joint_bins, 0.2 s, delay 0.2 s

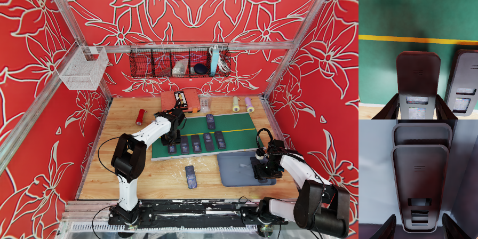R joints -12 74 37 -54 1 -17, 173 -343 26, 0 1 -100, 7 -100 -1, 64. L joints -29 113 89 -62 -4 -36, 342 122 70, 8 2 -100, 13 -99 -1, 47. Camera -99 63 864, 61 2 -79, 0 -100 -2

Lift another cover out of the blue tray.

128 128 128 128 128 128 172 128 127 127 128 128 128 7
